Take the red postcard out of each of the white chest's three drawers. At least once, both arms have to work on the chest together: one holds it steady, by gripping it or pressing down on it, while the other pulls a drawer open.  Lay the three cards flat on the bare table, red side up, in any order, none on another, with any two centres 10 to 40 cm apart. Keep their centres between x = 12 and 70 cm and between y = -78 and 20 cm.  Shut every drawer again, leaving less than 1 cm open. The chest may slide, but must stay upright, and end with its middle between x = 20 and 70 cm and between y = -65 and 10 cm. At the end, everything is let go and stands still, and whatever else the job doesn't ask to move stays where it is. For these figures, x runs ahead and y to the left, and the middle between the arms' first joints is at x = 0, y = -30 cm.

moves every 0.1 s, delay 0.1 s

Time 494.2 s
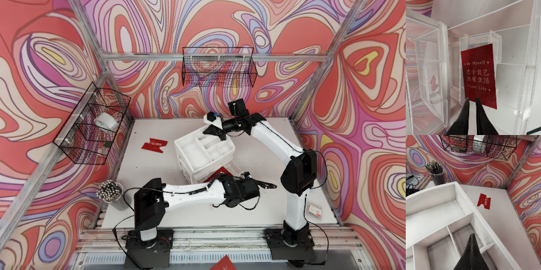C551 R500654376411546506499486599000 L523687329494577564549558435009

R512560497484504485500 L495495500497503503500
R512560497484504485500 L496494499497503503500
R512561497484504485500 L496493499497502502500
R512561497484504485500 L497495497496503502500
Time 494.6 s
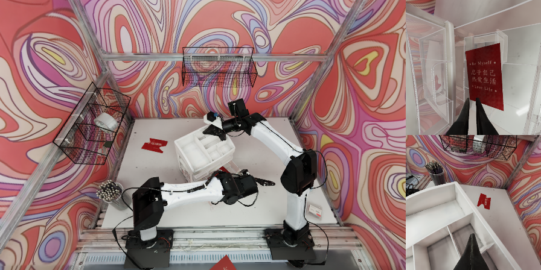C551 R500654376411546506499486599000 L522686331493576564549559435009

R512561497484504485500 L499496495496503502500
R512560497484504485500 L500497494496503502500
R512560497484504485500 L501498492496503502500
R512561497484504485500 L501498492496503502500
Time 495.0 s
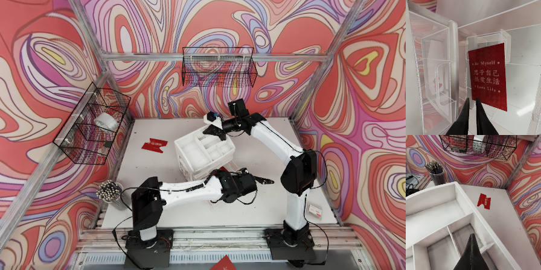C551 R500654376411546506499486599000 L521685332492576564549559436009

R512560497484504485500 L501498492496503502500
R512560497484504485500 L501499493496503502500
R512561497484504485500 L500501493496503502500
R512560497484504485500 L500503493496502502500
